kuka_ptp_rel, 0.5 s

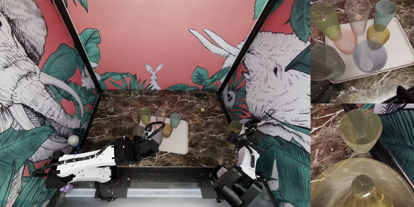R joints -45 55 31 -26 -11 -12, 214 -473 112, 57 -32 -75, -50 -87 -1, 80. L joints -75 58 53 -52 -35 -44, 155 92 202, 65 -28 -70, -37 -93 2, 89. Camera -127 64 882, 63 -1 -77, 0 -100 1

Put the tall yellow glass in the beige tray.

R: PTP_REL {A1 9.52, A2 -4.78, A3 6.66, A4 -11.16, A5 0.97, A6 0.85}
R: GRIP(73.3)
L: PTP_REL {A1 -0.08, A2 -2.66, A3 0.73, A4 -3.47, A5 0.31, A6 -0.16}
L: GRIP(90.6)
